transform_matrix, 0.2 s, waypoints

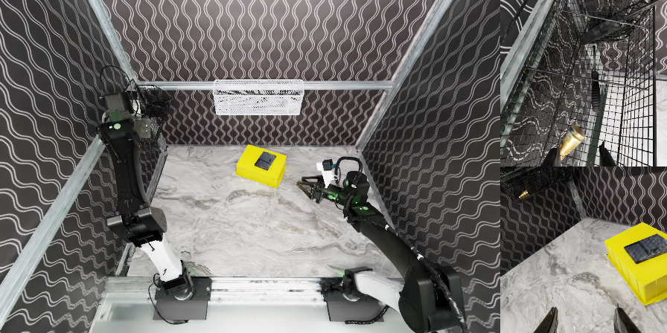R 318 -135 257, 55 81 -20, 73 -59 -35, 44. L 461 477 402, 73 38 -57, 26 -92 -28, 29. Camera -125 58 902, 62 1 -78, 1 -100 0
right matrix: 0.399 0.730 0.555 0.318 -0.051 -0.586 0.808 -0.135 0.915 -0.351 -0.197 0.257; gripper: 0.044
left matrix: 0.635 0.259 0.728 0.461 -0.055 -0.925 0.377 0.477 0.771 -0.279 -0.573 0.402; gripper: 0.029

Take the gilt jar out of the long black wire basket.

right matrix: 0.399 0.729 0.556 0.318 -0.051 -0.588 0.807 -0.135 0.916 -0.350 -0.197 0.257; gripper: 0.045
left matrix: 0.639 0.259 0.725 0.463 -0.051 -0.925 0.375 0.479 0.768 -0.277 -0.578 0.398; gripper: 0.030
